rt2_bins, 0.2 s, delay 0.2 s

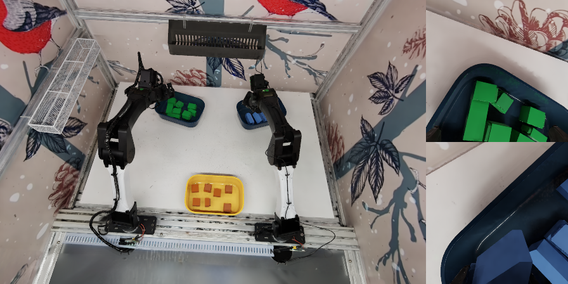R 591 -190 90, 50 4 -86, -35 -90 -25, 42. L 586 239 140, 67 -16 -73, 16 -92 35, 90. Camera -121 -16 978, 48 1 -88, 6 -100 2

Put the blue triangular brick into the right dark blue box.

0 128 128 121 129 127 128 255 128 128 128 128 128 128 1
